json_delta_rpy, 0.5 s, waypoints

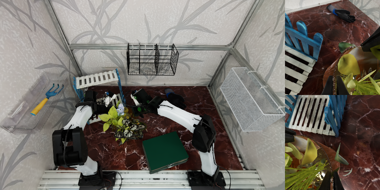R 351 104 171, 37 47 -80, 52 -82 -24, 7. L 363 222 170, 39 -72 -57, -70 -63 32, 7. Camera -123 59 883, 65 0 -76, 0 -100 1

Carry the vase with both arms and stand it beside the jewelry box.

{"right": {"position": {"x": -7.1, "y": -7.3, "z": -7.9}, "rotation": {"roll": -2.0, "pitch": 1.4, "yaw": 0.0}, "grip": 0.02}, "left": {"position": {"x": -1.7, "y": 0.1, "z": -9.5}, "rotation": {"roll": 1.4, "pitch": 1.2, "yaw": 0.3}, "grip": 0.03}}
